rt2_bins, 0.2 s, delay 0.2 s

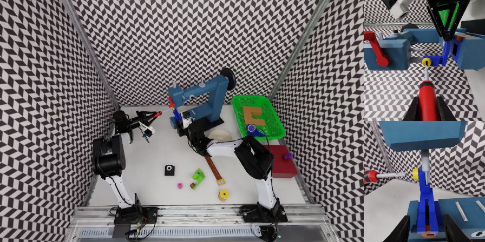R 448 86 186, 89 44 -14, 44 -90 -4, 49. L 455 228 227, 46 -89 1, 1 0 -100, 21. Camera -120 72 884, 63 1 -78, -1 -100 -2

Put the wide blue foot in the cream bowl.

0 128 129 128 128 128 129 130 128 128 128 128 128 128 255
